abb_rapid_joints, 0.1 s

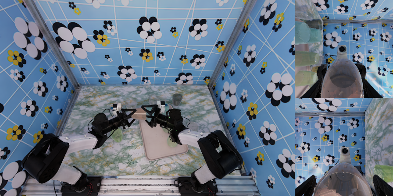R joints 27 89 34 55 -38 91, 320 -24 222, 42 91 0, -1 1 -100, 91. L joints -30 86 30 58 31 -91, 311 28 222, 49 -87 2, 0 2 100, 60. Camera -112 -50 876, 63 1 -77, 0 -100 -1
T_ROB_R: MoveAbsJ [27.4,89.0,34.1,55.3,-37.6,90.5], vmax, fine, tool0;
T_ROB_R: g_MoveTo 90.8;
T_ROB_L: MoveAbsJ [-29.8,85.8,29.8,58.2,30.6,-91.2], vmax, fine, tool0;
T_ROB_L: g_MoveTo 60.4;

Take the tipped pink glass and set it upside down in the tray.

T_ROB_R: MoveAbsJ [21.2,85.2,31.3,52.1,-44.2,88.9], vmax, fine, tool0;
T_ROB_R: g_MoveTo 91.4;
T_ROB_L: MoveAbsJ [-27.7,83.9,29.0,55.5,33.1,-89.1], vmax, fine, tool0;
T_ROB_L: g_MoveTo 19.1;
